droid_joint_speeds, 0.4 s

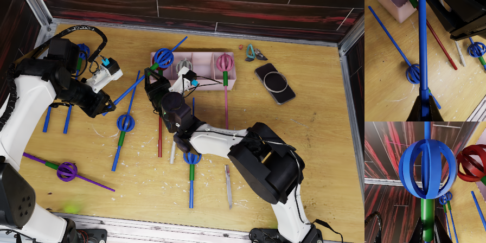R joints 46 125 72 51 20 86, 450 91 169, 89 45 -2, 2 -9 -100, 15. L joints -5 98 85 -64 27 33, 347 194 160, 14 -48 -87, -68 -68 26, 11. Camera 1 6 846, 40 -2 -92, 0 -100 2

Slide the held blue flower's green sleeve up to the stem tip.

[-0.10, 0.00, 0.01, -0.01, -0.06, 0.01, 0.85, 0.09, -0.12, -0.13, -0.02, 0.00, 0.08, 0.90]
